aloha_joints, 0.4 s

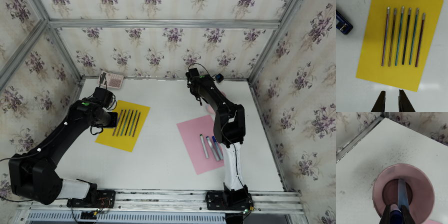R joints 17 132 117 -61 45 67, 505 -267 127, 39 -62 -68, -84 -55 2, 13. L joints -15 81 67 -56 -4 -13, 304 237 154, 36 0 -93, 0 -100 0, 15. Camera -118 -30 868, 57 0 -82, 1 -100 1
[-0.255, 1.412, 1.176, -0.980, -0.073, -0.233, 0.17, 0.296, 2.312, 2.049, -1.069, 0.781, 1.177, 0.15]

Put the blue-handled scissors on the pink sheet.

[-0.255, 1.412, 1.176, -0.980, -0.073, -0.233, 0.18, 0.290, 2.320, 2.163, -1.167, 0.781, 1.168, 0.11]
